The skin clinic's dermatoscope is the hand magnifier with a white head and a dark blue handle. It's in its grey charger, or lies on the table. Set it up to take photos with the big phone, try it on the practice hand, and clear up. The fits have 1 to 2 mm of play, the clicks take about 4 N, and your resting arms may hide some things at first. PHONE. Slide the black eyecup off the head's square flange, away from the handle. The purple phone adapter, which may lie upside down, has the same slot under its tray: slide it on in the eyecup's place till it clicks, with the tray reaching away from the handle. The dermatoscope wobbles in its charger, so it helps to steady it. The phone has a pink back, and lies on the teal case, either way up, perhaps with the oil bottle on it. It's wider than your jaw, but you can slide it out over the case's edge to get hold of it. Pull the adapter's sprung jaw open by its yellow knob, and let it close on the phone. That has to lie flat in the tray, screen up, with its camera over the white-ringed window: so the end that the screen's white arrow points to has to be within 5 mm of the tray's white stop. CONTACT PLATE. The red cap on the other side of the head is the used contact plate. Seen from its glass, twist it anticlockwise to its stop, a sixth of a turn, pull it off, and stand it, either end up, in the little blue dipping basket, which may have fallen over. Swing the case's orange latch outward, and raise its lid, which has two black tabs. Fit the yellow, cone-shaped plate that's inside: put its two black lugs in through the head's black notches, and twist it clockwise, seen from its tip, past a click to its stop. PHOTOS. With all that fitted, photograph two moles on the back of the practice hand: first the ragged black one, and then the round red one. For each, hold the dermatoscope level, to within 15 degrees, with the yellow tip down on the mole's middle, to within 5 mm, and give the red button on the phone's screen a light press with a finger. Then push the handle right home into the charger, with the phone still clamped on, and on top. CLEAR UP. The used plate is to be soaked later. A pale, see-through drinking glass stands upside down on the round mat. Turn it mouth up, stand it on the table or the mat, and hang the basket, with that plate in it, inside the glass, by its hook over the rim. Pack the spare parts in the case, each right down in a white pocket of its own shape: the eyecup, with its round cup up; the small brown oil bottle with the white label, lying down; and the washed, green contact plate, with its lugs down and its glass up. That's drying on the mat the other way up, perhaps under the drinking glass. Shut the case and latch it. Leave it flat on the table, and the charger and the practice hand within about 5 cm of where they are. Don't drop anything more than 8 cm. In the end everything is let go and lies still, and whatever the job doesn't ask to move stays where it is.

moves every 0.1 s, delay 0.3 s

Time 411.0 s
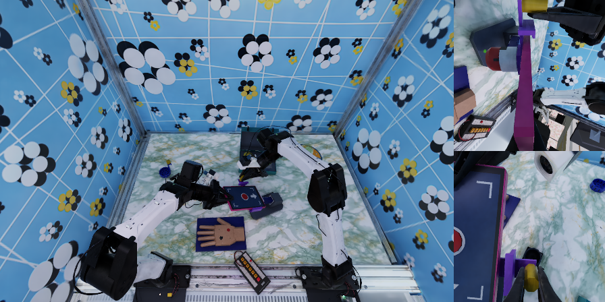C551 R513685365429564470458495590013 L503676338591541503540410519009

hold
hold
hold
R501499496
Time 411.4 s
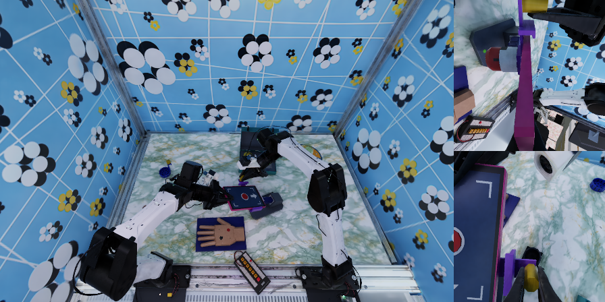C551 R513685365429564470458495590013 L503676338591541504539410520009

R502499493
R503499491
R504498489
R504498488
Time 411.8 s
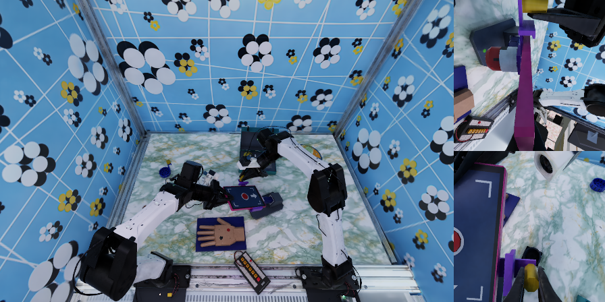C551 R513685365429564471458494590014 L504676338591541504539410521009

R504498488
R503498489
R502498492
R501498493
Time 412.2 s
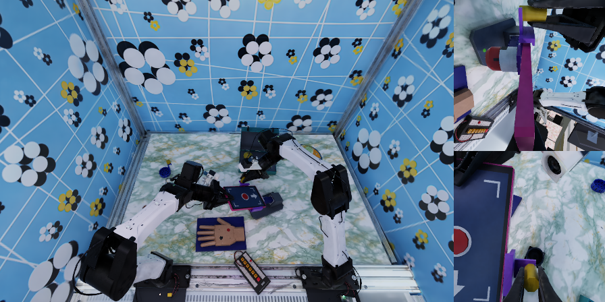C551 R514685363429564471458493590014 L504676338591541504539410521009

R501498493497499499514
R501498493497499499511
R501498492496500499509 L499502500
R502496484487502498500 L498502499
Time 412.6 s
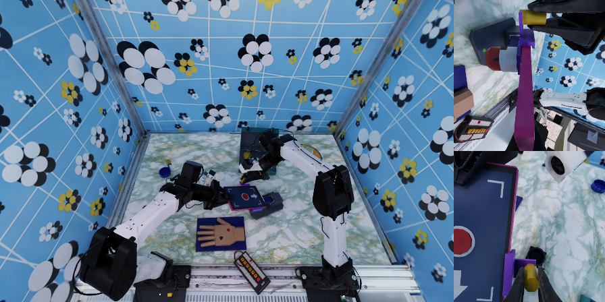C551 R514685362428564472458492590014 L504676338591541504539410521009

R503496482485503497500 L498503499503501501492
R503496482485503497500 L498503499503501501492
R503496484486503498500 L499503498502502501492
R503496486488503498500 L499502499
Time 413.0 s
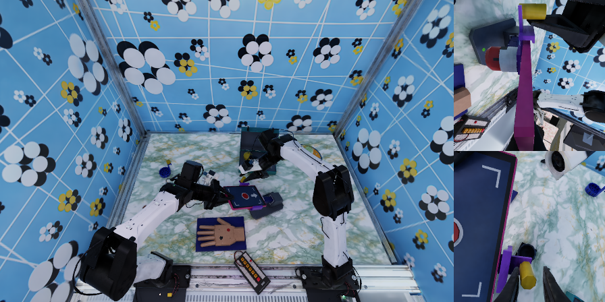C551 R514686365429566477455482587025 L504676339591540505538411525009

R502495488491502499500 L499502498
R501495490493501500500 L499502498
R501496491494500500500
R501496494497500501500
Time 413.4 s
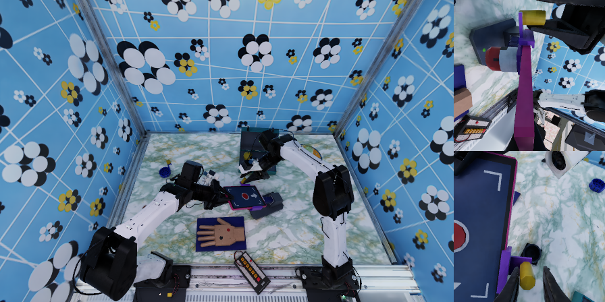C551 R515686363429566474457488590025 L504676338591541504539411523009

R501497496
R500499498
R500501499
R501504499
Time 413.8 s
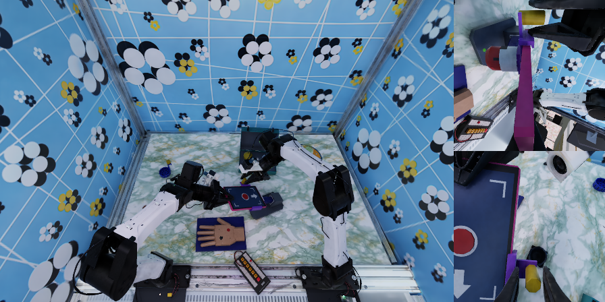C551 R515685361429564472458493590025 L504676338591541504539410521009

R501505500
R501505500
R500504500
R500504500
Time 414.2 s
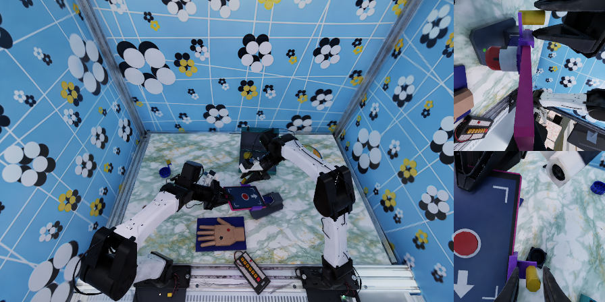C551 R515684361428564472458492590025 L504676338591541504539410521009

R500503500
R501502500
R501502500
R512493504498501498500 L500500500499499501532
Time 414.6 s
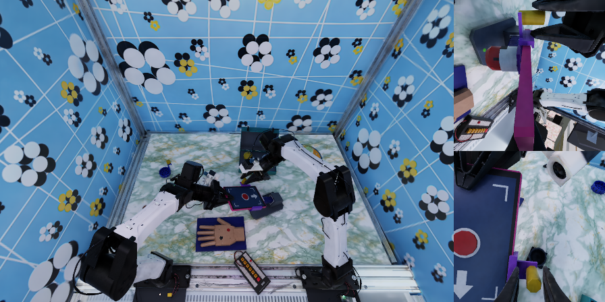C551 R515684361428564472458492590025 L504676338591541504539410521009

R523484507496502497500 L500500500499499501532
R525481508496503496500 L500499501500499500524
R520491506491507493500 L501496504503499499500
R512505498485510490500 L501496505504500499500
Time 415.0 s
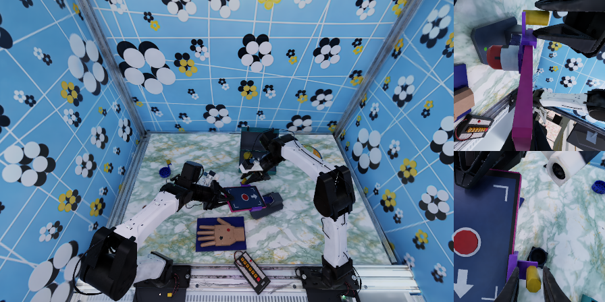C551 R516683361429564472458493590025 L504677337591542503540411523027

R506511495482513487500 L488489504504500499500
R505512496481515486500 L474483503504500499500
R504512497485513487500 L474481502504501499500
R504511496486513488505 L481466497508503494509
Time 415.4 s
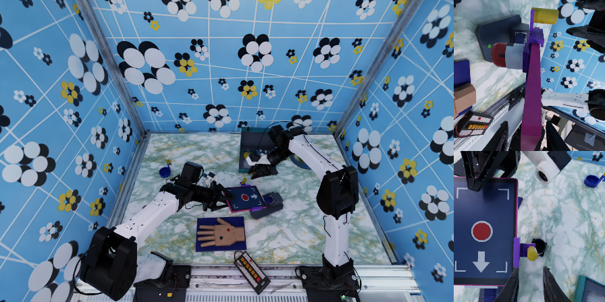C551 R522678363428564473465500594025 L503678337590543503541412526039

R504509496486513488505 L488455491511505489509
R503506497488512489500 L492453491511505488505
R503503498490512489500 L495447494513504485512
R503502497490512489500 L499444495513504484512
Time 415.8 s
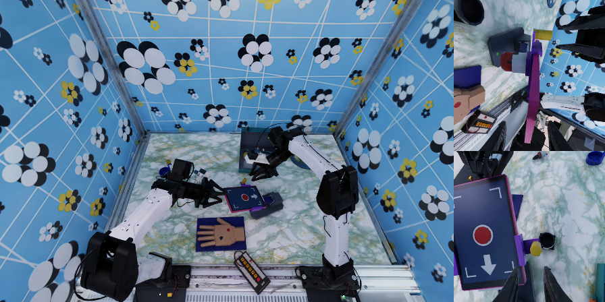C551 R523680362431567472479519596028 L495674340590543508540412525045

R503501497490512489500 L500443496514504483507
R503499497491512489500 L500437498516503482507
R503499496491513489500 L500434499517502481506
R504499496491513489500 L500434499517502482500
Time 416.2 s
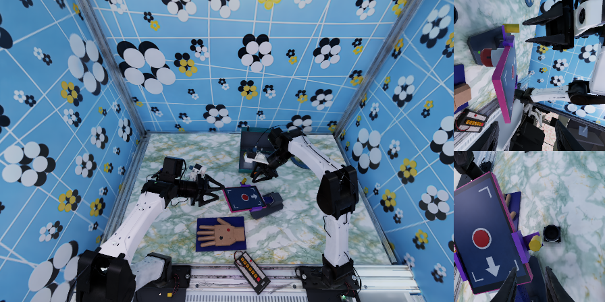C551 R524682362433569471492532594029 L493663339594533511531406517059

R504499496490513489505 L500434499518503482500
R503499498491513489505 L499438498517503483500
R503500497491513489500 L499441498516502483500
R504499496489515488500 L499458496513502488500
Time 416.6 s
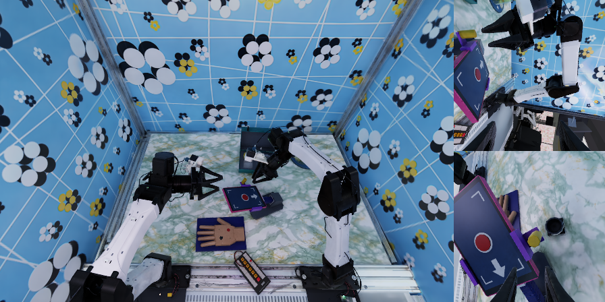C551 R525682361436571472507542590030 L492647340597517516516401505065

R505499495488517487500 L499472495510502492500
R506499495487519486500 L499483495507502496500
R506499495487520485500 L499490495506502498500
R506499495487521485505 L498493496505501499500
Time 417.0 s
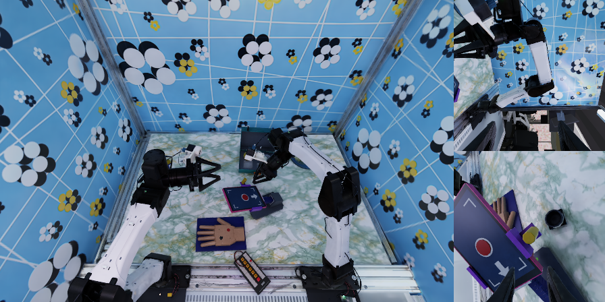C551 R526683361438573472523551583034 L493634341599501517502400495065

R507499495487522485505 L498494496505501499500
R507499496487522486505 L499495497504501499500
R507499497487522486500 L500497497503501499500
R507500497488522486500
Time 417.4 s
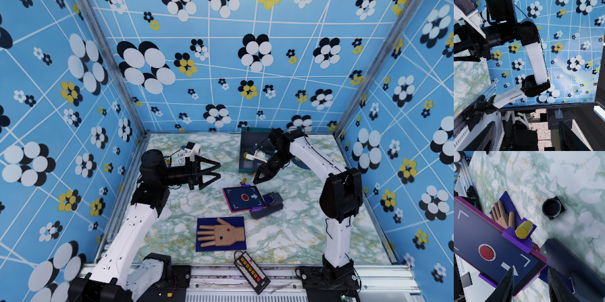C551 R527683360441576473545558568037 L492631340599499516500400492065

R507500496488522486500
R507500496488523486500
R507499497489523486500
R507500497489523486505
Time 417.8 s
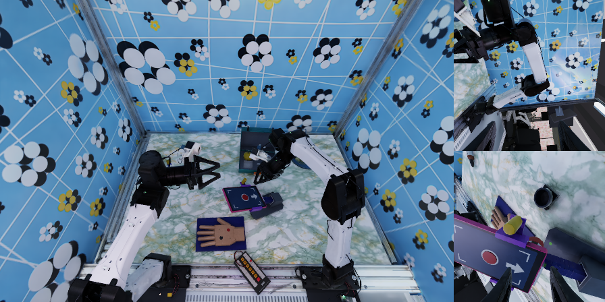C551 R529683359445579474564561547040 L492630339599497515499401489065

R507501497490523486505
R508502497490523486500
R508502498490523486500
R507502499491524486500
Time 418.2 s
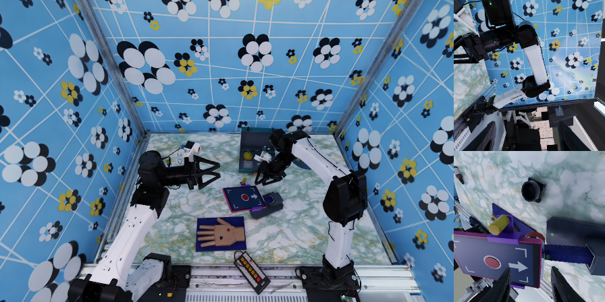C551 R531683358448582475579557523044 L492630339599497515499401489065

R507502499491524486500
R508503498492524486500
R508503500493524487500
R508504500493525487500
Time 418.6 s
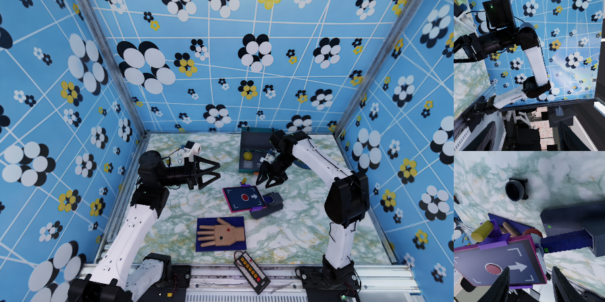C551 R533685356452584475587549497045 L492630339599497515499401489065

R507505502494525487500
R506505503495525488500
R506506504495525488500
R507507504496525488500
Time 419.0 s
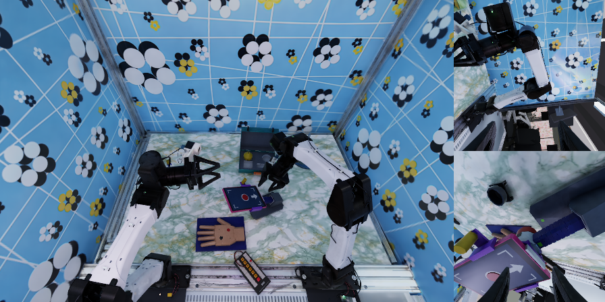C551 R536686354456587475588536470045 L492630339599497515499401489065

R507507505496525488500
R507508505497525488500
R506509505497526488500
R507510505497526488500
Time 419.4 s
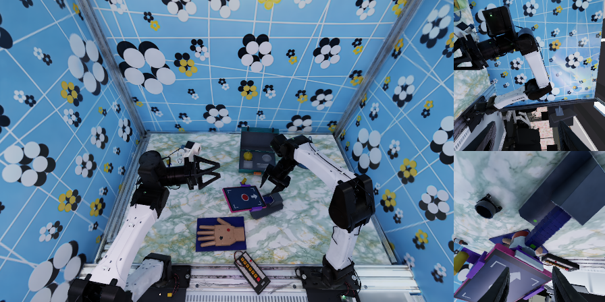C551 R538688353460589477581523447045 L492630339599497515499401489065

R507511505498526488500
R507511506499525488500
R506510507500523489500
R505508508501520491500
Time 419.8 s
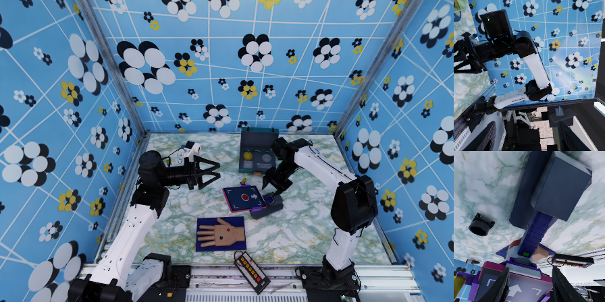C551 R540692352464591478567509427045 L492630339599497515499401489065

R504507508501517492500
R504507508501516492500
R504507508501515492500
R504507507502513493500
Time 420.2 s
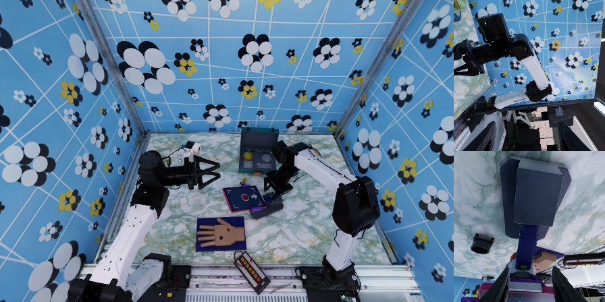C551 R542695351467592480550500414045 L492630339599497515499401489065

R503505506503509494500
R502502507504505495500
R501499507505502496500
R501499507505501497500
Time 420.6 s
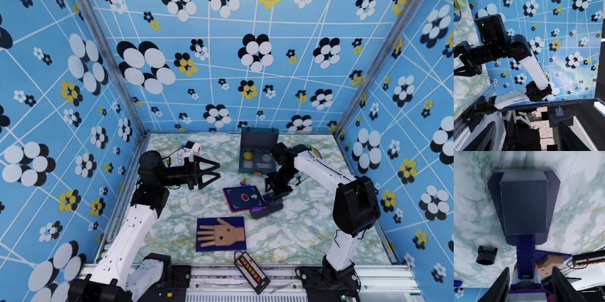C551 R543697351469593481539495408045 L492630339599497515499401489065

R501498507505500497500
R501499507505500497500
R501499506504500497500
R500499505503500498500
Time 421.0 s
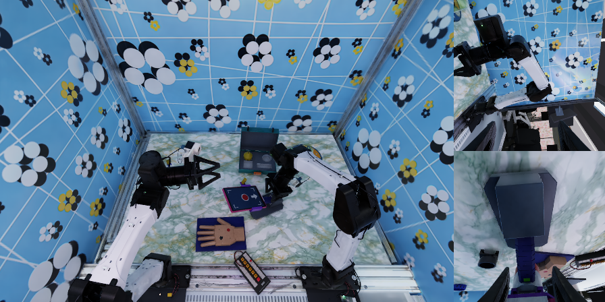C551 R543698351470594482534493406045 L492630339599497515499401489065

R500498503
R500498503
R499498502
R499498502
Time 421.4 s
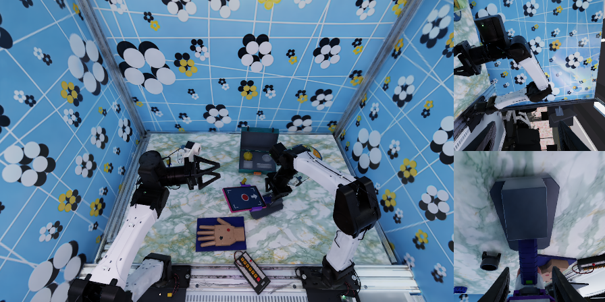C551 R544699352473595485534495406045 L492630339599497515499401489065

R499498502
R499498501
hold
hold
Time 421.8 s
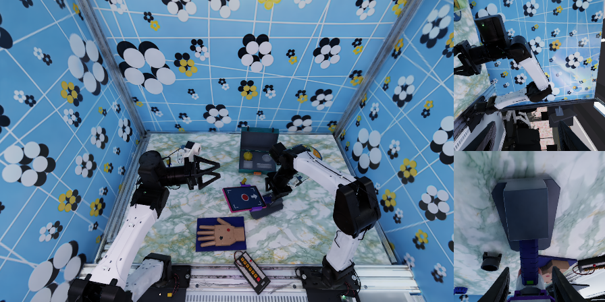C551 R544698353473595486534496406045 L492630339599497515499401489065

hold
R498509499501499500500
R496516498501499499500
R495521497501499498500
R496522496501499497500
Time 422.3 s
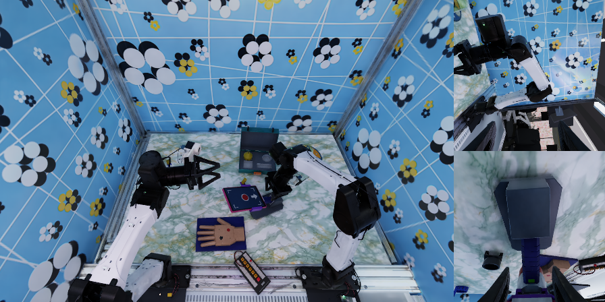C551 R544698353473595486534496406045 L492630339599497515499401489065

R497520497
R498519498
R499518498
R500518498
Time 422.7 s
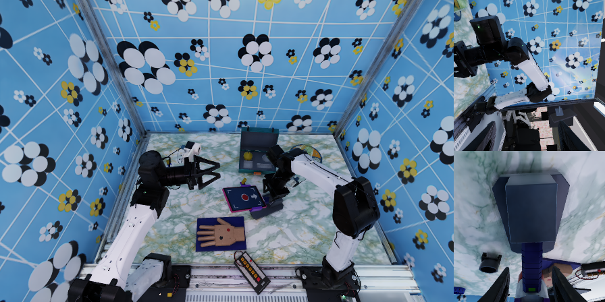C551 R541701352473596488536498407045 L492630339599497515499401489065

R500519497
R500520496498500498500
R500519496497500498500
R501516495497500498500
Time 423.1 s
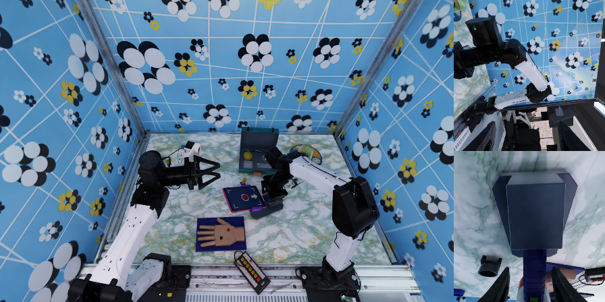C551 R541704353473596490536500407045 L492630339599497515499401489065

R502515496497500497500
R503515495496500497500
R503515494496500497500
R503515494496500497500
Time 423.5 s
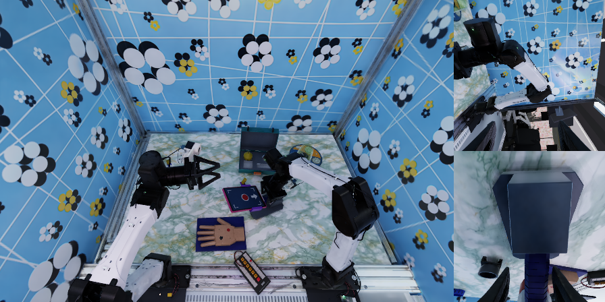C551 R540705353472596491536501407045 L492630339599497515499401489065

R503514495496500498500
R502510497497500498460
R501504499499500499460
R500501500500500500476
R500500500500500500477
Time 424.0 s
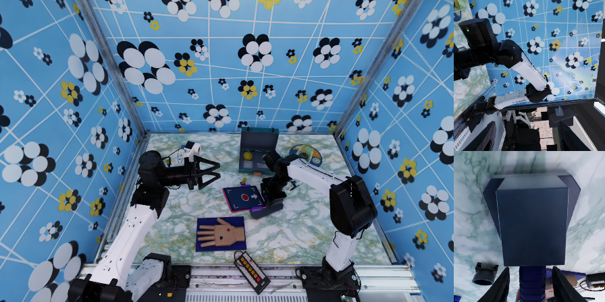C551 R540708352474596488536498407035 L492630339599497515499401489065

R500500500500500500476
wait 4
R498498498499498505490
R495496497498497510490
R492494496498497509490
R488492493498497508490
R482489491498497507490
R478485490498498507490
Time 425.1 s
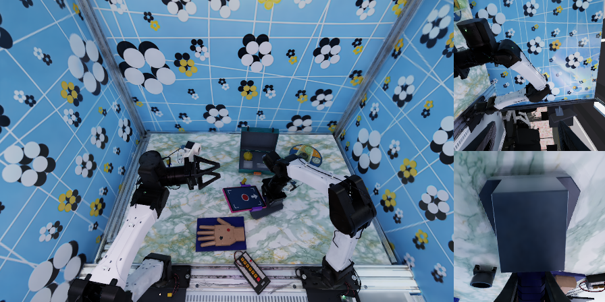C551 R541708352474596487537498407025 L492630339599497515499401489065

R469479487499498507490
R461473483499498508490
R461462485506496512490
R466451489512496516490
